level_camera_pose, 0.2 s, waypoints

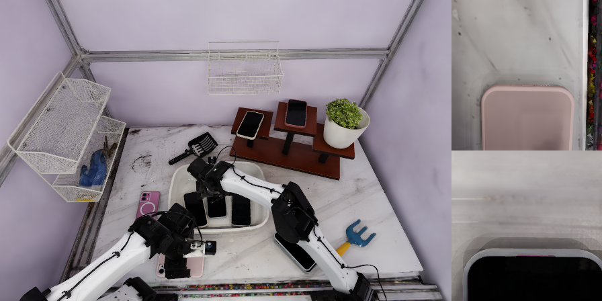R -45 851 499, -4 92 39, 99 0 11, 81. L -115 802 231, 29 96 0, -1 1 -100, 88. Camera 878, 0 77 64, 100 0 0
R489713375496592539599500511081 L471700308529596500499501400088

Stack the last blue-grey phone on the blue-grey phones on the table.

R489714374497592538599499511063 L471700308529596500499501400089
